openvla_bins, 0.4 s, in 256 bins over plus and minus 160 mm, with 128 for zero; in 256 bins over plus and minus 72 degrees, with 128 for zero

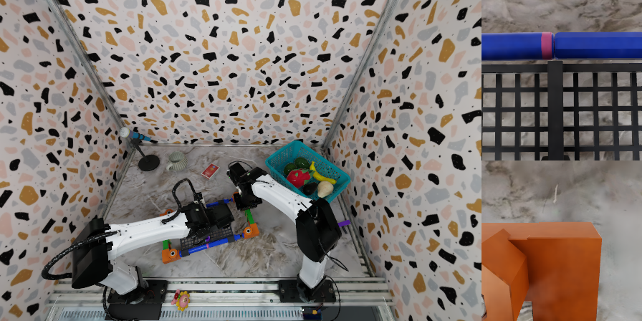R 23 191 851, -5 53 85, 96 -22 19, 16. L -143 244 795, -15 20 97, 96 -22 19, 8. Camera 889, 1 -64 -76

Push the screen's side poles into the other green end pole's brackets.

117 130 126 129 127 127 2 129 128 128 128 128 128 0
